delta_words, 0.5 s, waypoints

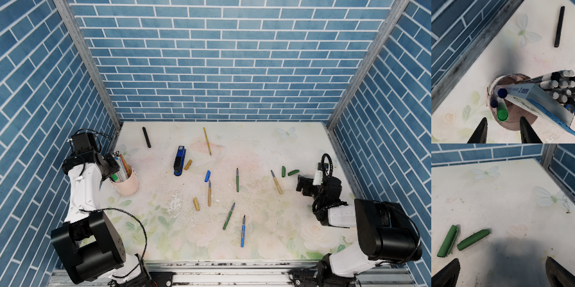R 421 827 497, 11 46 88, 99 1 -13, 92. L -390 712 455, -18 86 47, 78 -17 60, 35. Camera 888, 1 77 64, 100 -1 0

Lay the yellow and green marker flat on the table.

R right 0 L right 3 down 33 away 2 tipnear 3 cw 1 tipright 2 close 1
